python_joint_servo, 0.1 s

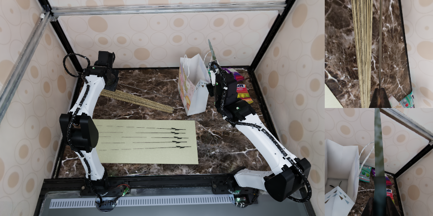R joints 26 71 69 -18 34 -17, 383 -220 355, 95 -16 -28, -1 -89 45, 17. L joints -6 108 103 -53 -4 -80, 474 267 215, 54 1 -84, 81 -27 52, 1. Camera -172 27 985, 53 -1 -85, -1 -100 0
right.servo_j([0.461, 1.232, 1.208, -0.315, 0.601, -0.297])
right.gripper.move(0.017)
left.servo_j([-0.110, 1.882, 1.794, -0.931, -0.069, -1.388])
left.gripper.move(0.001)

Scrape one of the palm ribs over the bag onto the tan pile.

right.servo_j([0.456, 1.228, 1.206, -0.319, 0.584, -0.304])
right.gripper.move(0.000)
left.servo_j([-0.028, 2.201, 2.030, -1.000, 0.169, -1.257])
left.gripper.move(0.000)
